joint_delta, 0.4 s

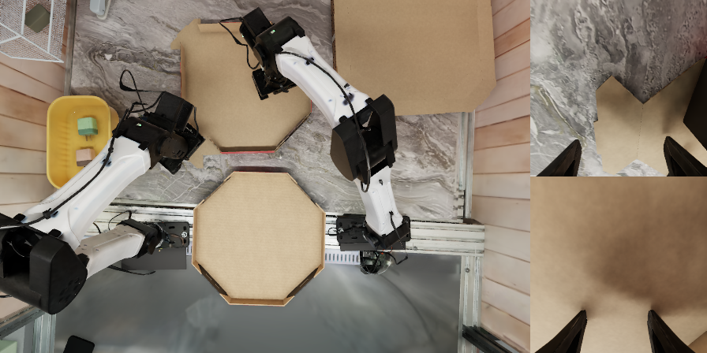R joints 34 140 121 -70 1 12, 396 -44 15, 0 -1 -100, 36 -93 1, 59. L joints -24 89 49 -48 0 -71, 230 199 24, 3 -1 -100, 72 -69 3, 74. Camera 139 -13 739, 2 0 -100, -3 -100 0

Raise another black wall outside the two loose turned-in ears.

R501508484517497503501 L500514484535515510502
